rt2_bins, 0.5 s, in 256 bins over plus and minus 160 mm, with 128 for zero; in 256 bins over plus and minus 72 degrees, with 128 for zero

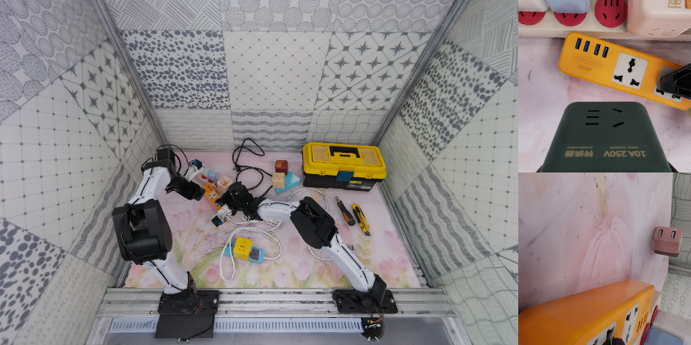R 390 246 39, 40 76 -51, 23 45 86, 0. L 386 340 133, 32 -23 -92, -56 -83 2, 57. Camera -114 71 868, 63 -1 -78, 0 -100 1

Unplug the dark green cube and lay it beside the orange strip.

0 128 128 128 128 128 128 255 102 164 105 103 92 161 210
